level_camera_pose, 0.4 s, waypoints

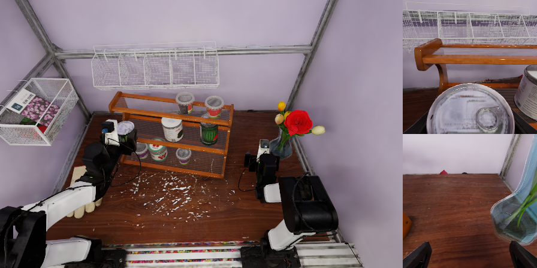R 255 766 532, 14 34 93, 99 -7 -13, 92. L -297 616 537, 17 4 98, 99 0 -17, 72. Camera 871, 0 76 65, 100 0 0
R564692383514534593599493487092 L426654384517504598599500483072

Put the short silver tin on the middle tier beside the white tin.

R564691383 L427660394517504598599500483067
